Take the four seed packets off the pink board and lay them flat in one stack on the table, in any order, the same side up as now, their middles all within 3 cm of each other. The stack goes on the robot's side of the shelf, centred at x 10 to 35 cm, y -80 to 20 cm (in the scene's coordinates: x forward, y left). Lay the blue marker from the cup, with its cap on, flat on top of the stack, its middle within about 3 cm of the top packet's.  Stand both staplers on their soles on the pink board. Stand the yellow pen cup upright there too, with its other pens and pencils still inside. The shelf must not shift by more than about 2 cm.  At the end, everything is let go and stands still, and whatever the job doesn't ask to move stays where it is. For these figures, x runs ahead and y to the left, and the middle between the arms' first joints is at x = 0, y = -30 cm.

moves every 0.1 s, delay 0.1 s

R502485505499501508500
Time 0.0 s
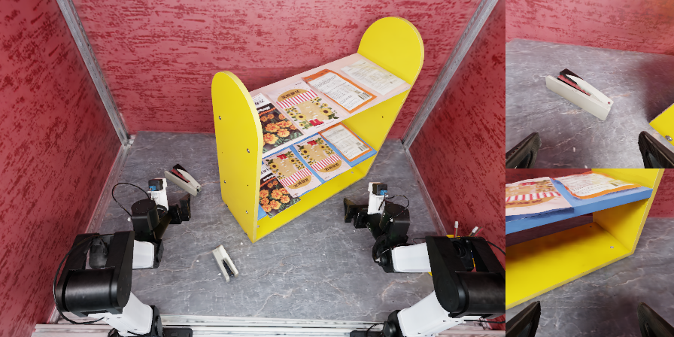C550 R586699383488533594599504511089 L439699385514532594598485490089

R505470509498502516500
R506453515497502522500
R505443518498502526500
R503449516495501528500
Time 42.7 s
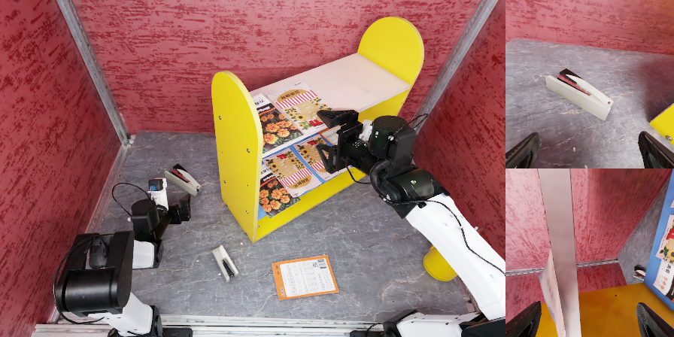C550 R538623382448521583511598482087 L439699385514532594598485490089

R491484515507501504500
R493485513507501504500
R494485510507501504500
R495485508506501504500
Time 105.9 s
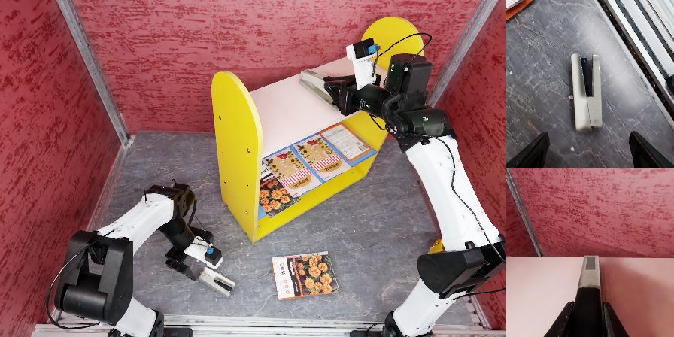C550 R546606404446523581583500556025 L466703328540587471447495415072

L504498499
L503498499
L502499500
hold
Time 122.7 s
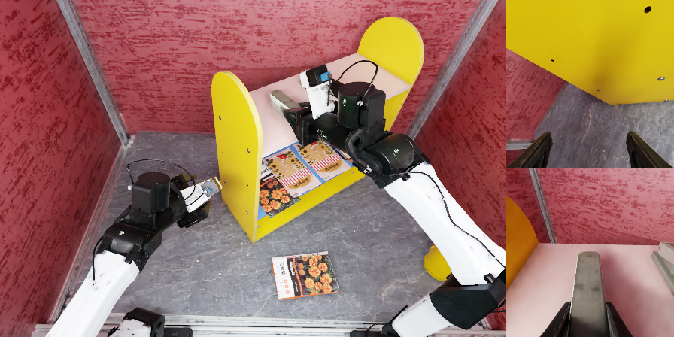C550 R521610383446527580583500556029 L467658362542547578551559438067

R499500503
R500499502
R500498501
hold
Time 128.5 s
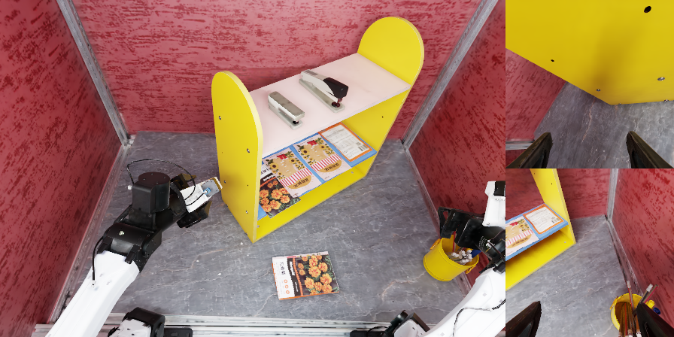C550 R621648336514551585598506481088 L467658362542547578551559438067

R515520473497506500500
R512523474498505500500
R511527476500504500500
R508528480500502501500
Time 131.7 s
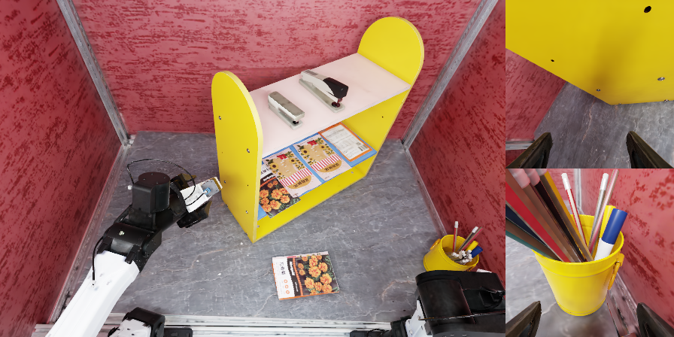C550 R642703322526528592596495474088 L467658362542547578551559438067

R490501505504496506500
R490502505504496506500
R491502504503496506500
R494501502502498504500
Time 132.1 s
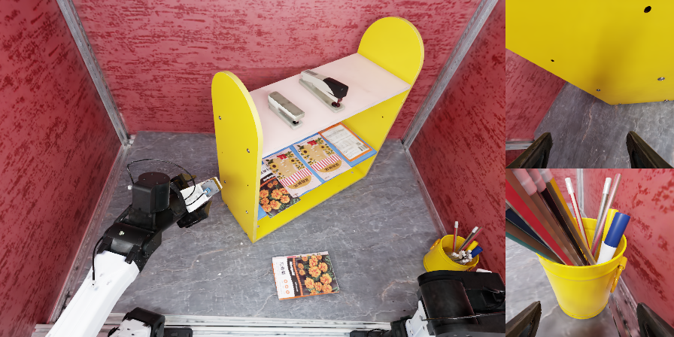C550 R641703322523526594597499476088 L467658362542547578551559438067

R496501501501499502500
hold
hold
hold
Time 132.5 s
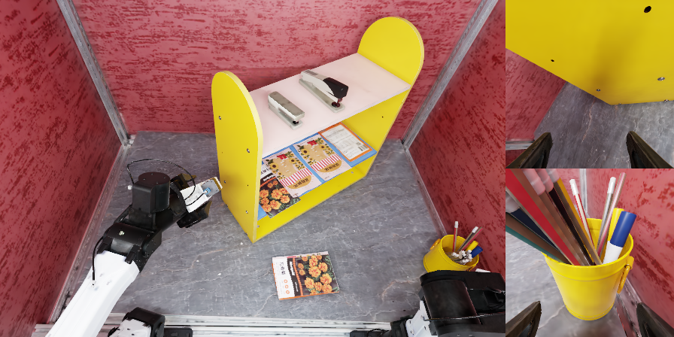C550 R640703323522526594597501477088 L467658362542547578551559438067

hold
R501504503501499500500
R502508506503497499500
R503510508504496499500
R506508509505497496500
R510503509506497493500
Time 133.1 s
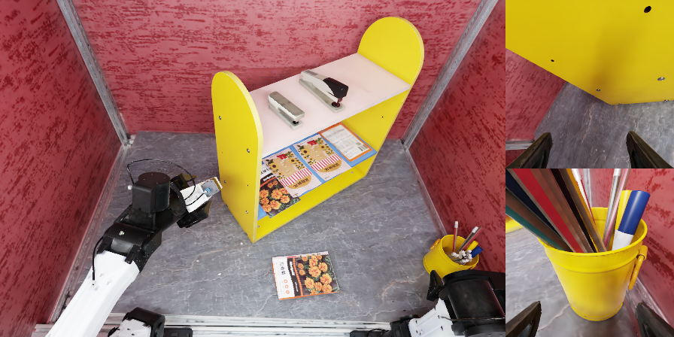C550 R638708325517524596598507481088 L467658362542547578551559438067

R511501510506497491500
R513496511505497490500
R512492512504498489500
R512490512503498490500
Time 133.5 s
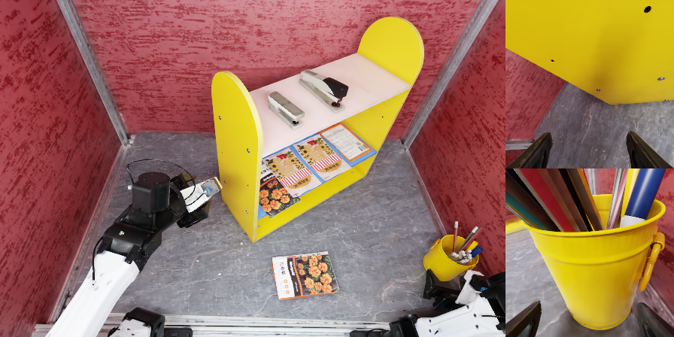C550 R639712329513519597599507486088 L467658362542547578551559438067

R511491510503500492500
R511493508502501493500
R512494508501501494500
R512495508501502494500
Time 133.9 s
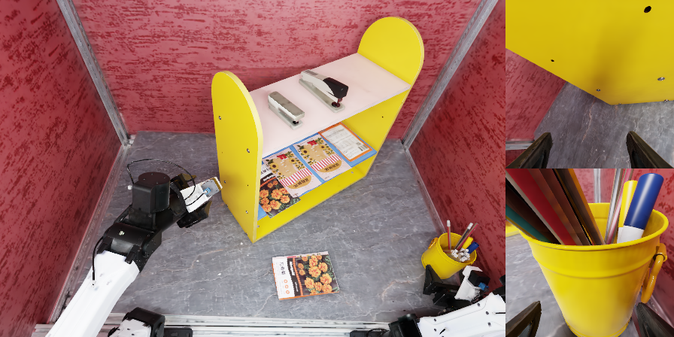C550 R639711332510516598599505489088 L467658362542547578551559438067

R513496509500502495500
R512498506500503496500
R512496503500503496500
R511497500500504496500
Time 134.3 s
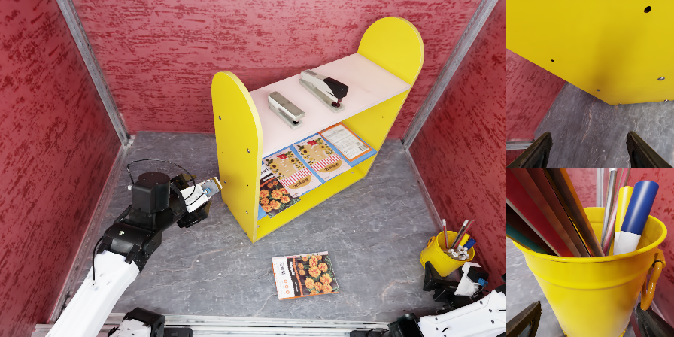C550 R640710334509516598599504491088 L467658362542547578551559438067

R511498500499504497500
R510499500499504497500
R510499500499504497500
R508499500499503497500
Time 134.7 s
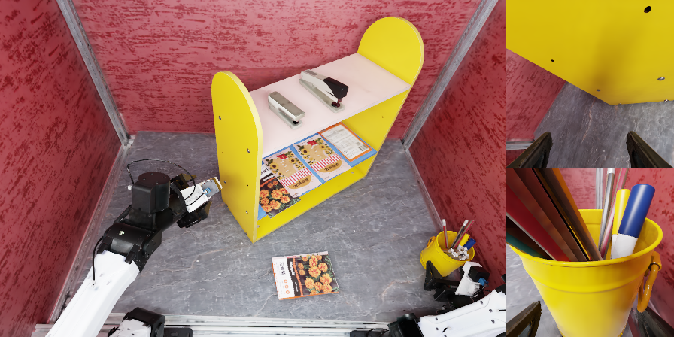C550 R641710334510516598599503489088 L467658362542547578551559438067

R506499500
R504500500
R503499500
R502499500
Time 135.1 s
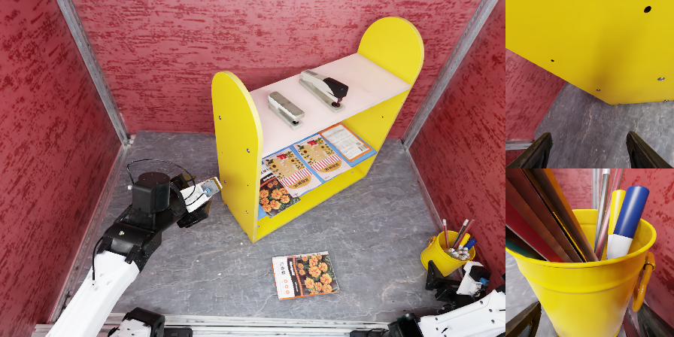C550 R642710334512516598599502488088 L467658362542547578551559438067

hold
hold
hold
hold
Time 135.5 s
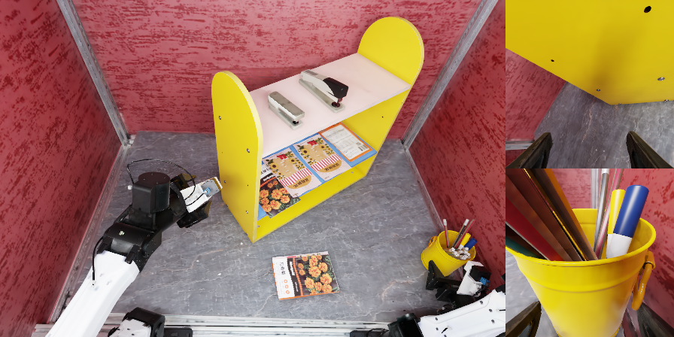C550 R642710334512516598599501487088 L467658362542547578551559438067

R499501500501499500500
R498503501
R497504501501497500500
R495506501501497501500
R495505504501497501500
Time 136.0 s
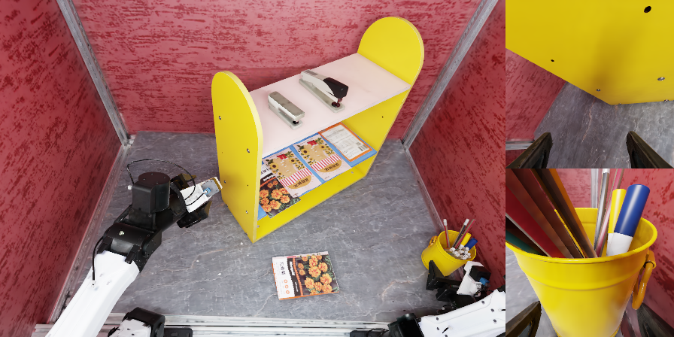C550 R643710334512516598599500487088 L467658362542547578551559438067

R494505506501497502500
R495502508
R497501508
R498502505
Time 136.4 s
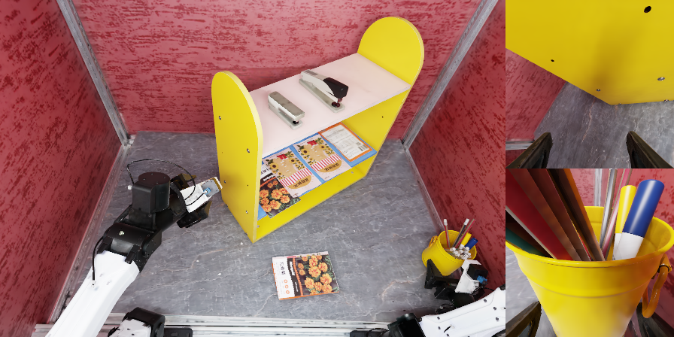C550 R642711336510515598599499490088 L467658362542547578551559438067

R498503503
R498503501
R497503500
R497503500
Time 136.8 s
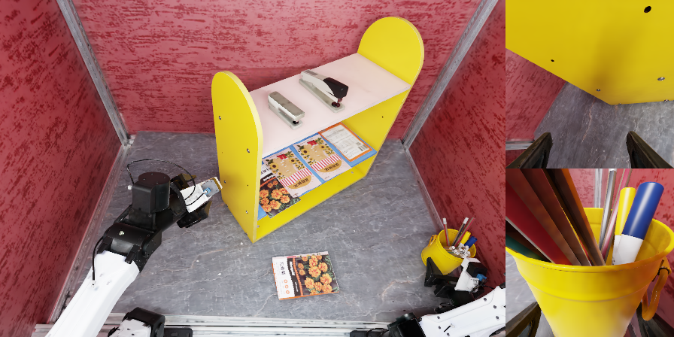C550 R643711337510515598599499490088 L467658362542547578551559438067

R497503500
R497503500
R497502500
R497501500
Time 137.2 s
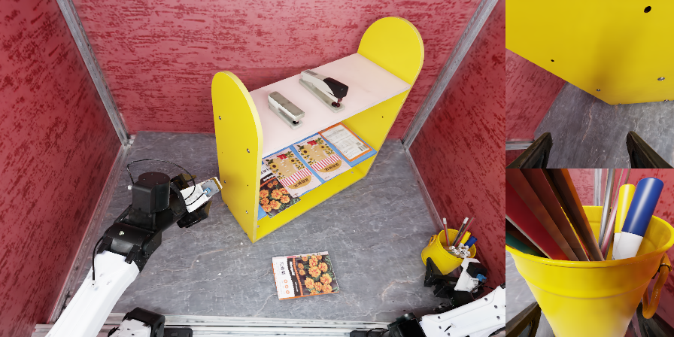C550 R642711337510515598599500489088 L467658362542547578551559438067

R497501500
R498501500
R498501500
R498500500
R498500500
R498500500
R498500500
R498500500
R498500500
R498500500500499500460
R498500500500499500460
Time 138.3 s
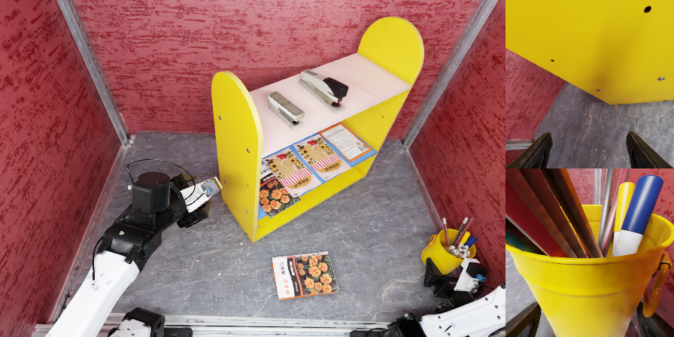C550 R642711337510515598599501490087 L467658362542547578551559438067

R499500500500500500460
R499500500500500500460
R499500500500500500460
R499493501
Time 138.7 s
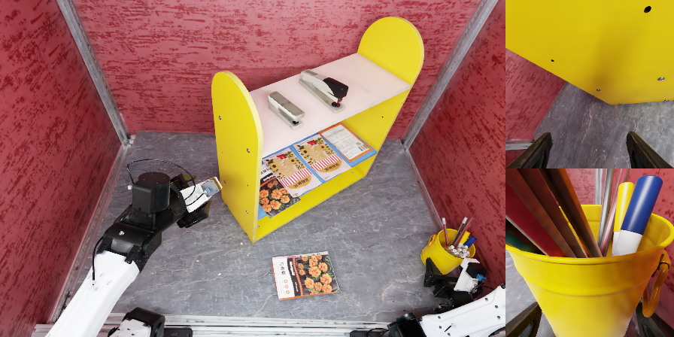C550 R642711337510515598599501490086 L467658362542547578551559438067

R499486502
R499479504
R502475504
R505474504500501497490
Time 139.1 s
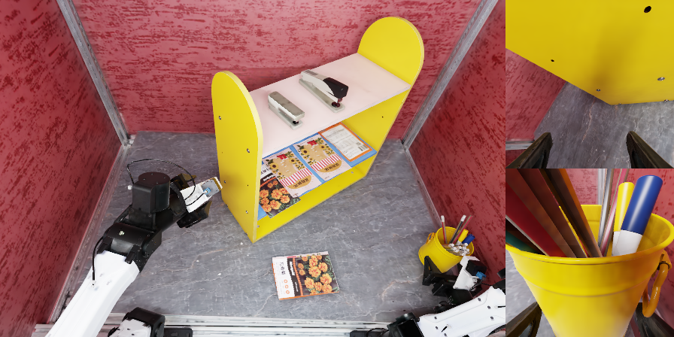C550 R640707338507515599600503492086 L467658362542547578551559438067

R505476503
R505483503
R506491501500503499490
R508497501500503499490
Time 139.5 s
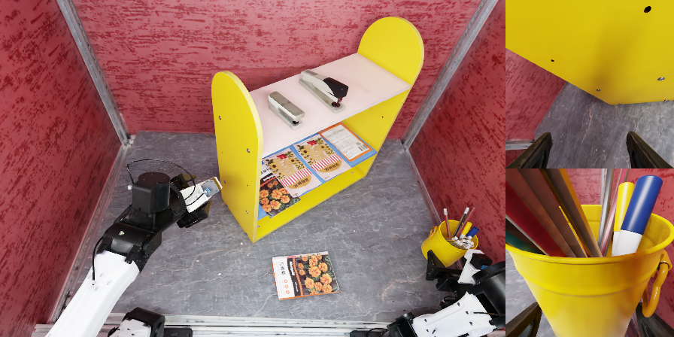C550 R639702339506516599600503493086 L467658362542547578551559438067

R509496500500503497490
R509495500501503496490
R509494500501503495490
R508494501501502495490
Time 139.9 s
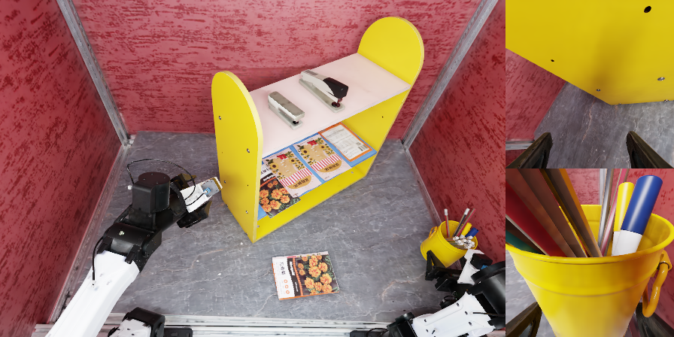C550 R639703339508517598599505491086 L467658362542547578551559438067

R507494501501502495490
R505495501501501496490
R504496501501500497490
R503497500
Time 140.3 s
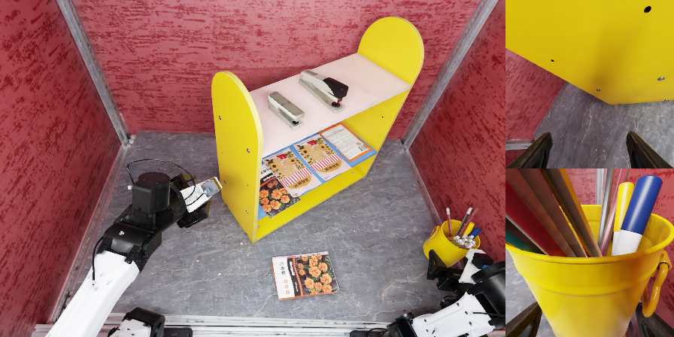C550 R640701339510516598599502490086 L467658362542547578551559438067

R502499500
hold
hold
hold
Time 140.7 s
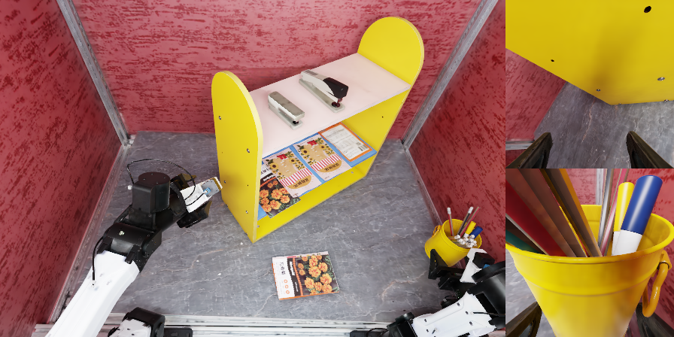C550 R641701339510515598599501490086 L467658362542547578551559438067

R497499513500503500490
R494498526500506500490
R491497537500509500490
R494496538500513500490
R501495536501517499490
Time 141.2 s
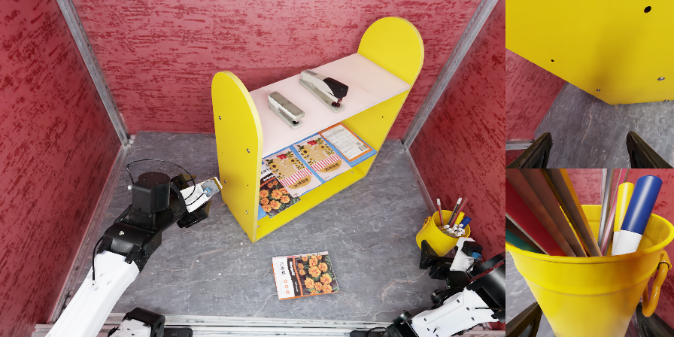C550 R636701350509517598600502491086 L467658362542547578551559438067

R506494534501519499490
R507494532501521499490
R509491533502521498490
R507491530503523498490
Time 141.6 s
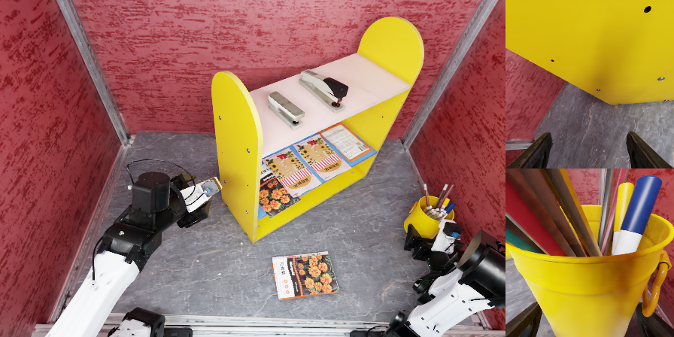C550 R631702362518519597598502482086 L467658362542547578551559438067

R506493527503525498490
R502496521502527498490
R501495517503529498490
R500495513504532498490
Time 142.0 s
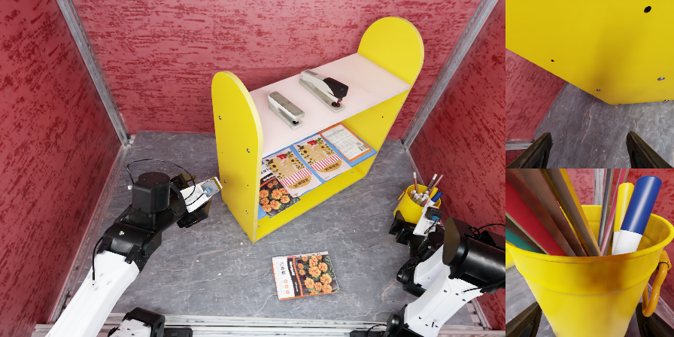C550 R625703372531520593595500468086 L467658362542547578551559438067

R499498509504533498490
R498499505504535498490
R498499502504535498490
R506496497504530498490
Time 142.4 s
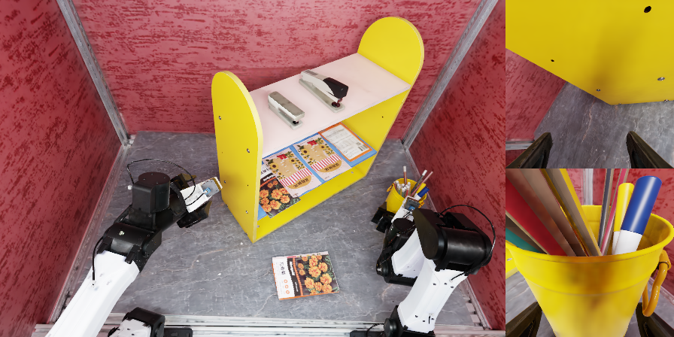C550 R617705379550519585586498450086 L467658362542547578551559438067

R508499494503528499490
R508502492502526499490
R506503493502522499490
R502506494501517499490
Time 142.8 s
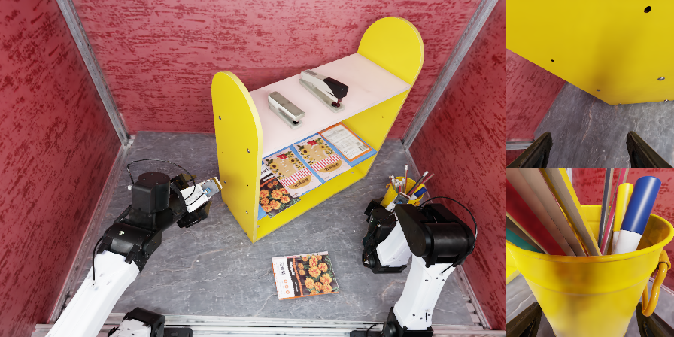C550 R615706381564518575576499435086 L467658362542547578551559438067

R505507491501515499490
R506507491501513499490
R505503492501510499490
R504502494502509499490
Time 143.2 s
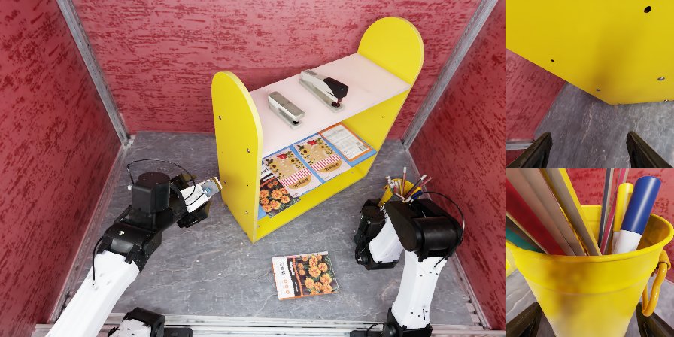C550 R615709381570518569571498430086 L467658362542547578551559438067

R503501495502509498490
R502504496502509498490
R501504495502509498490
R502502494502508499490
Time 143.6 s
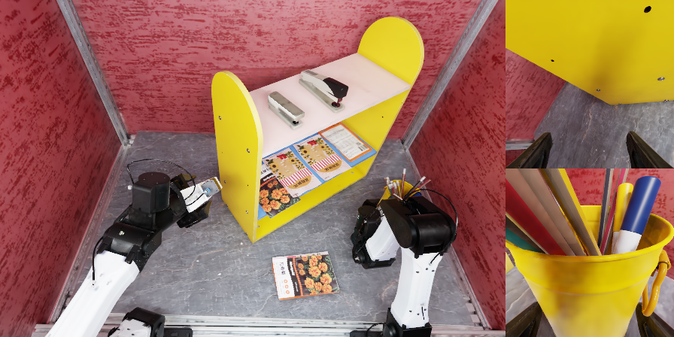C550 R615711382572517567568499427086 L467658362542547578551559438067

R503502492500506499490
R503501492499505499490
R503501492499505498490
R503501492499505498490
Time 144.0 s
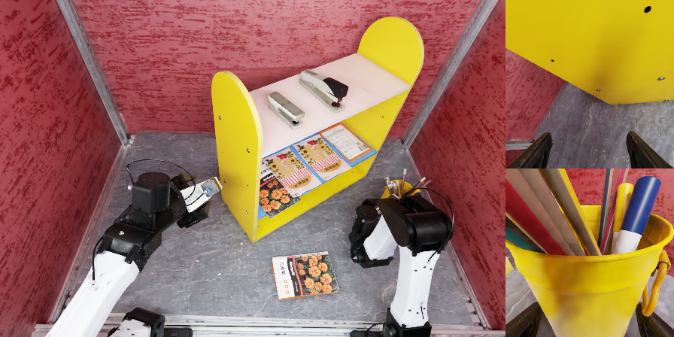C550 R615711382573516566567500426086 L467658362542547578551559438067

R503501492499505498490
R504501493499505498490
R503501494499504499490
R503501496
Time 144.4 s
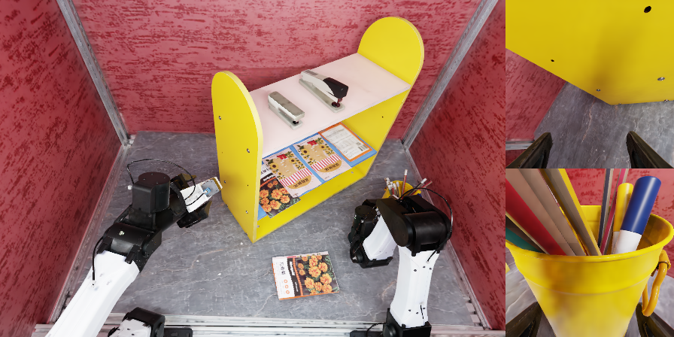C550 R615711380576516564565499424086 L467658362542547578551559438067

R501501498
hold
hold
hold
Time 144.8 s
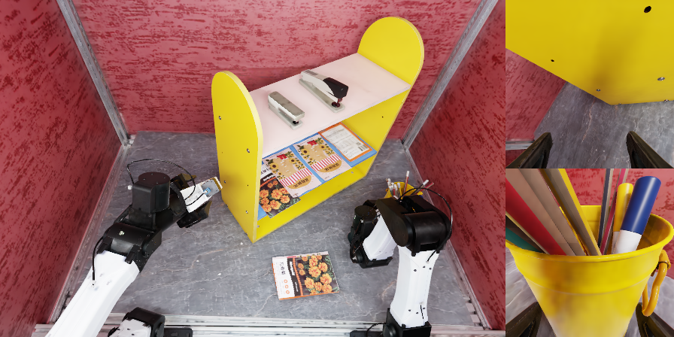C550 R616711380577516562563499423086 L467658362542547578551559438067

hold
R499501500499499500514
hold
hold
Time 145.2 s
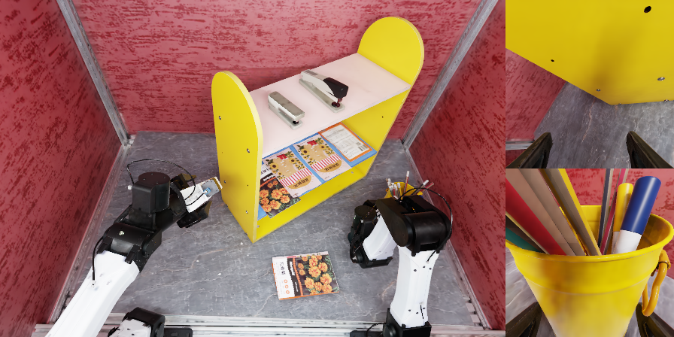C550 R616711380577516562563499423087 L467658362542547578551559438067

hold
hold
hold
R492500494
R485500488
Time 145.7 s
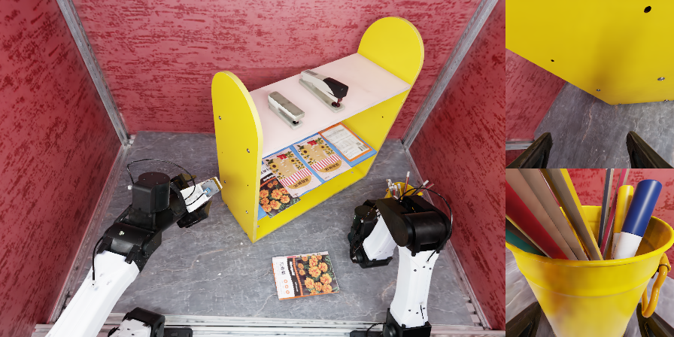C550 R615711380576516563564499423087 L467658362542547578551559438067

R479495482
R479488479
R484478478502501502500
R489474477501500503500
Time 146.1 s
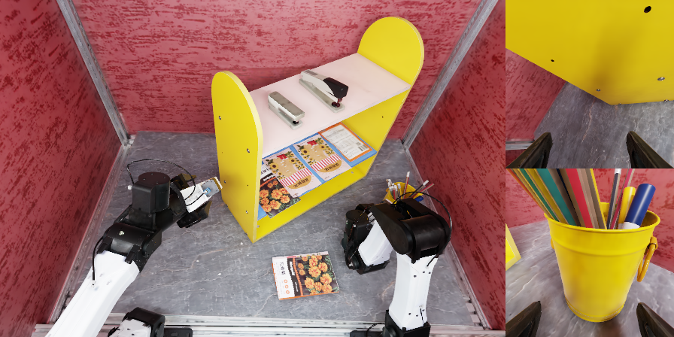C550 R606708375573516566567498426087 L467658362542547578551559438067

R500477477500496507494
R507484479498492510494
R511491481495488512492
R511495485494485513495
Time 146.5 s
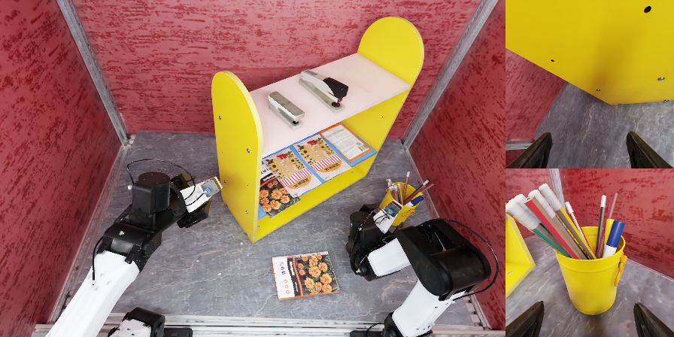C550 R607698368568519570571507430080 L467658362542547578551559438067

R509496487494483514493
R505499487493481514495
R503501488492479514492
R502502488491478515495
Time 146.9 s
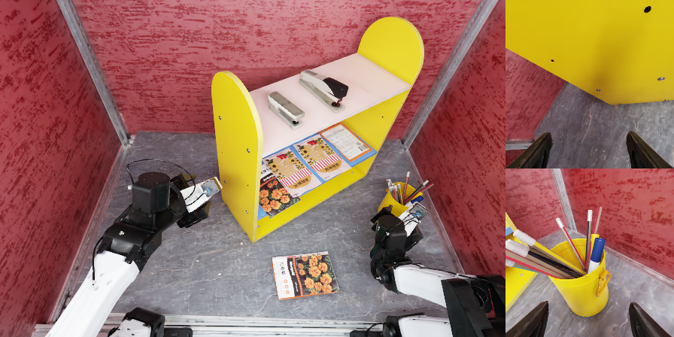C550 R612691363556526579577519439071 L467658362542547578551559438067

R503502492490477515493
R504501496489475515495
R507494506491473515493
R509483514494472516500
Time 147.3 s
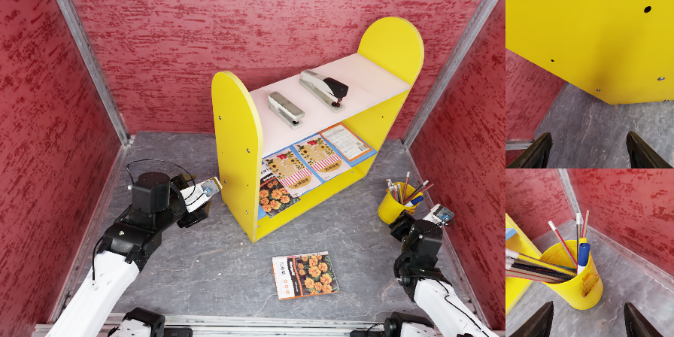C550 R621688359541538583581527448062 L467658362542547578551559438067

R511475522496471517494
R513472526498470517500
R502480520499475513500
R491489511501481508500
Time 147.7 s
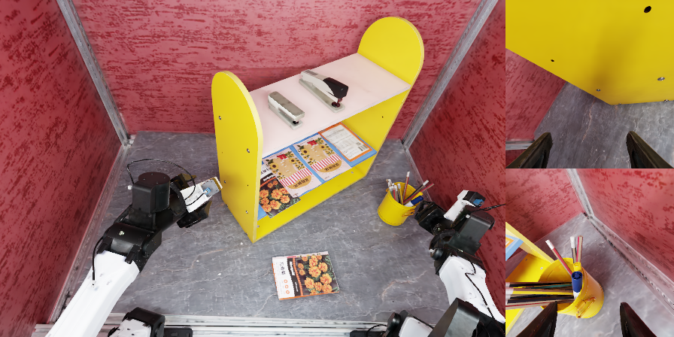C550 R632680365521545587583538460056 L467658362542547578551559438067

R482497504501486504500
R487498502501491502500
R493496502501494501500
R496496502501496500500
